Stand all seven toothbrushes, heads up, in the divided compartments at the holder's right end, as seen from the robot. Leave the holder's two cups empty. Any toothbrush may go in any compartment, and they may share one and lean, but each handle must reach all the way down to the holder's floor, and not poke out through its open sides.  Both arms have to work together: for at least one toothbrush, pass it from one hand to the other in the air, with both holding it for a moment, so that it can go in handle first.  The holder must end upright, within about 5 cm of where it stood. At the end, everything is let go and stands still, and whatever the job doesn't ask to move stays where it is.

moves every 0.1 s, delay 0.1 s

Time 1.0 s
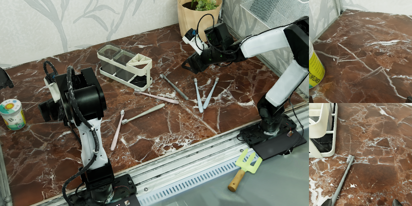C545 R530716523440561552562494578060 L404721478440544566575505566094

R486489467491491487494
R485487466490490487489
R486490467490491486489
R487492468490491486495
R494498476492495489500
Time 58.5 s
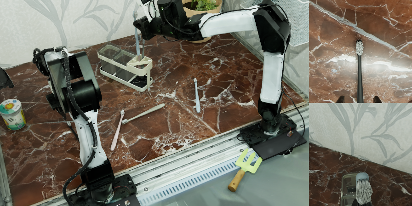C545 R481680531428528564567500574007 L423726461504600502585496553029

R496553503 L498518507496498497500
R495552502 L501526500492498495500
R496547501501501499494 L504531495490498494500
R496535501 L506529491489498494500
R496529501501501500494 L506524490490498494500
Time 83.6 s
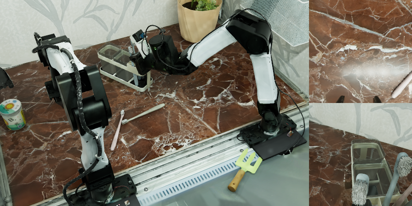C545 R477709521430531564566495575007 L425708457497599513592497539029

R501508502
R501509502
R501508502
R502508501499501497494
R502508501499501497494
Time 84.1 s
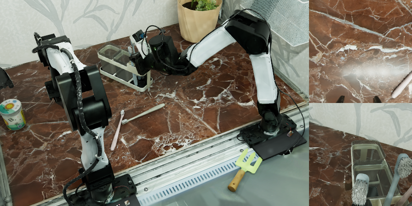C545 R476708521430530565567496574007 L425708457497599513592497539029

R502508501499501497494
R502508501499501497494
R502508501499501497494
R502508501499501497494
R502507501499501497494
R502507500499501497494
R502507500499501497494
R503507500
R503507500
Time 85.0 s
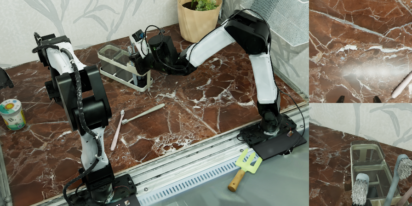C545 R476709522430530565567496574007 L425708457497599513592497539029

R502507499
R502506499
R502505499
R502505499
R502505499
R501505499
R501505499
R501505499
R501504499
R501504499
R501504499
R501504499
R501504500499499499515
R501504500499499499515
R501503499499499499511
R494479501502499508500
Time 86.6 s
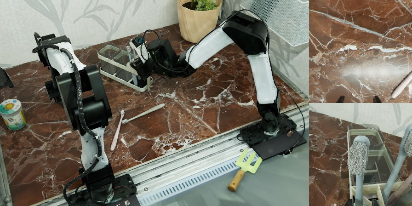C545 R479715521434537565567492573020 L425708457497599513592497539029

R495480501502499507500
R495480502502499507500
R499479498502499507500
R503478495502499506500
R513474485502499506500
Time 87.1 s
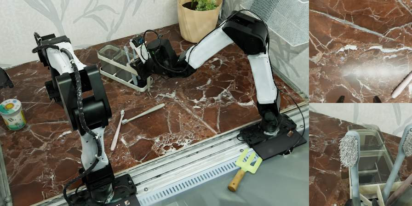C545 R479715521434537565567492573020 L425708457497599513592497539029

R521469476502499506500
R526465471502499506500
R518464476502499507500
R509459474502495504500
R506457470501490500500
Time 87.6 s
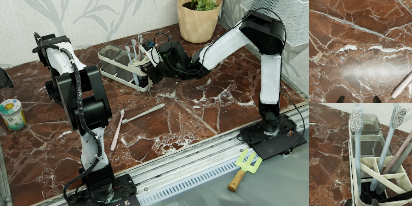C545 R489714513434541563565490575020 L425708457497599513592497539029

R502461474501491501500
R499464472501487497508
R495469471500484493508
R492470468499480490506
R489464468499479491500
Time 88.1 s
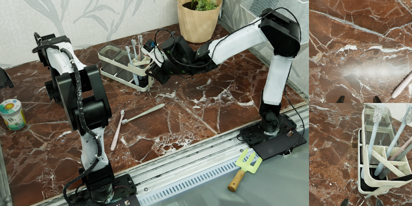C545 R493710504434553553554483583028 L425708457497599513592497539029

R489467472499478491500
R490473474498477490500
R491480477498477489500
R490484480497477488500
R489491482497477487500
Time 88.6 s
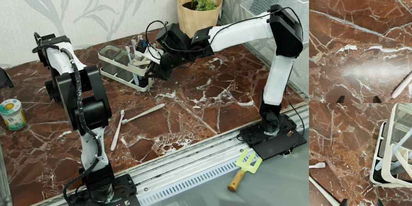C545 R492705496436569535528478594029 L425708457497599513592497539029

R490495484497477486500
R491496485497477486500
R491494485497477486500
R491493486497477486500
R492494486497477486500
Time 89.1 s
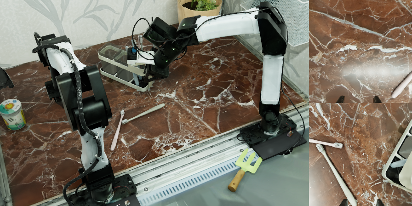C545 R490707492448584517500480598029 L425708457497599513592497539029

R494495486496477486500
R495497485496477485500
R496497486496478486500
R497497486496480487500
R498496487496483490500
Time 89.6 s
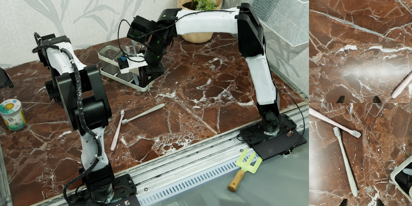C545 R487709489470595502469489594029 L425708457497599513592497539029

R498496486496484491500
R497496486496484490500
R496496487496485492500
R496495488497489496500
R499494488497493499500
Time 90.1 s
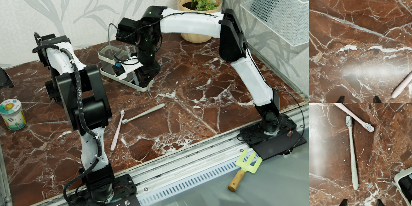C545 R486711488486599495453498588029 L425708457497599513592497539029

R497492490498495502500
R491491492498497504500
R489490493498497505500
R489492493498498505500
R494497495499499503500
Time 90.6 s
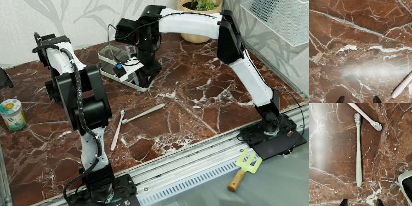C545 R487710486488599493449500586029 L425708457497599513592497539029

R497501497
R498501500
R498501501
hold
hold
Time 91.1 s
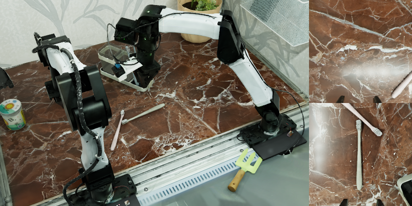C545 R486709485486599492448500586029 L425708457497599513592497539029

hold
hold
R501502501
hold
hold
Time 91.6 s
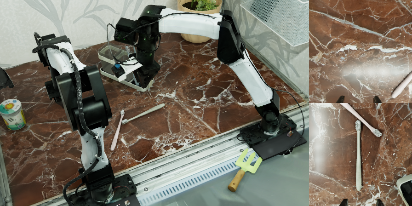C545 R485709485486599492448500586029 L425708457497599513592497539029

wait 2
R495512498502500498500
R490523495504501496500
R486534492506501494500
R483539491508501494500
R482536494510501495500
R481532497511502496500
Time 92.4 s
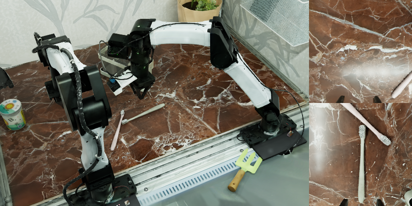C545 R482721481494600495447501585029 L425708457497599513592497539029

R479529499511503497500
R478528499511503497500
R487527500508502496500
R496525502506502495500
R503520504504502494500
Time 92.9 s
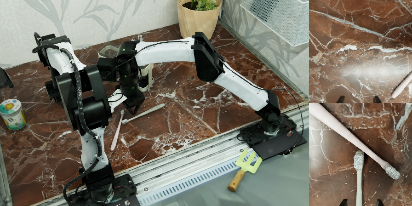C545 R476734478500600503447497585029 L425708457497599513592497539029

R503516505503501495500
R503514504502501496500
R503510504502501497500
R502505504502501498500
R502506504502501498500
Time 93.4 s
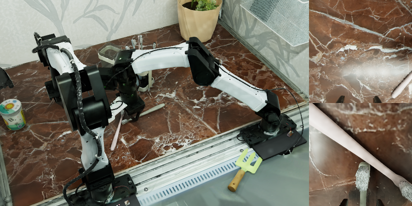C545 R477742478507600503448501585029 L425708457497599513592497539029

R503509504502500497500
R503511504502500496500
R504511504502500496500
R503509504502500497500
R503509504502500497500
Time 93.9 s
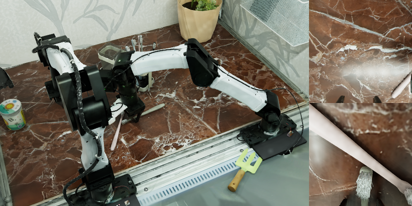C545 R478744478508600503448502585029 L425708457497599513592497539029

R503509504502500497500
R503509504502500497500
R503509504502500497500
R503509504502500497500
R503509504502500497500
R503508503502500498500
R503508503
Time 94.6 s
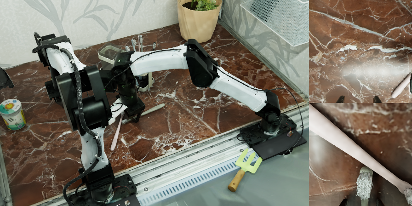C545 R478744478509600504448502585029 L425708457497599513592497539029

R503508502
R503508501
R502508501
R502508501
R502508501
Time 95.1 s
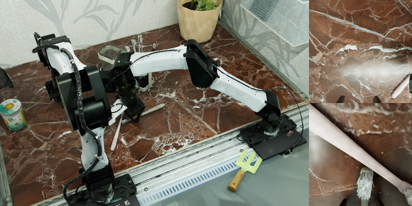C545 R478744478509599505447500585029 L425708457497599513592497539029

R502508501
R502508501
R502508501
R502508501
R502508500500501498471
R502508501500501498471
R500500500500500500489
R500500500500500500494
R500500500500500500494
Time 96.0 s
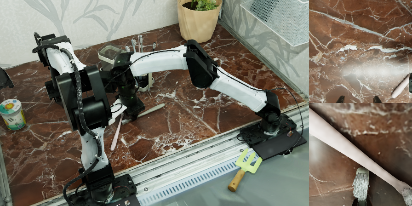C545 R478744478509599506447499585007 L425708457497599513592497539029

R500500500500500500494
R503498501
R506495503
R508481505497500504494
R510467506495501508494
R511453507493501512494
R504452505493501513494
R497439504494503519494
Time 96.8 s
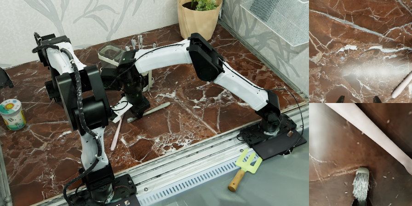C545 R484743481510599504449502586007 L425708457497599513592497539029

R494429502494505524494
R497430501494506523494
R497429505496510525494
R497433508497515526494
R502438508498519525494
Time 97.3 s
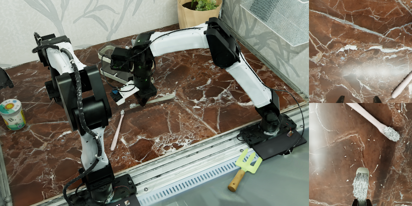C545 R486730484494600500456497590007 L425708457497599513592497539029

R501439509499521526494
R499438510500522527494 L509500502500504500500
R499439510501522527494 L518500504500508500500
R499439512501523527494 L526500504500511500500
R500440513502523527494 L530500504500513500500
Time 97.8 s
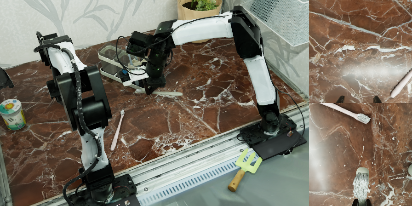C545 R492719487476597505481490598007 L428707458497599514594497535029

R501440515503524527494 L530501502499512500500
R502440516503524527494 L530503501498512499500
R502439516503524527494 L530505500498512499500
R503438517504524527494 L530505499498512499500
R505438517504524527494 L530504499498512499500
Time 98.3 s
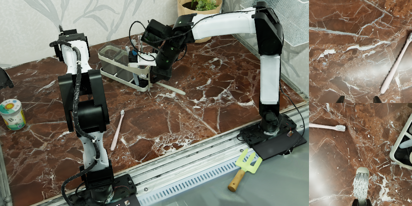C545 R496710490462591515507487599007 L438706462499599516598497520029

R506438518504525527494 L529503500498512499500
R507438518504525527494 L529504500498512500500
R508438519504525527494 L529504500498512500500
R509439518504524527494 L528503500498511500500
R509442516504521525494 L523503500498510500500
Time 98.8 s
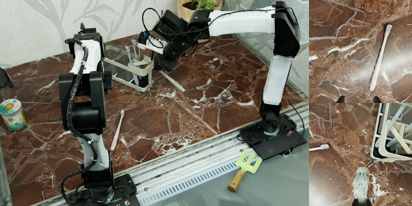C545 R500698495452581532539487591007 L451706464502599516600497501029

R508445515504519523494 L519503500498508500500
R505453511504513519494 L512503500498505500500
R505456509504511518494 L510503501498504500500
R505457507504509517494 L509503501498504500500
R506456506504509517494 L510503502498504500500
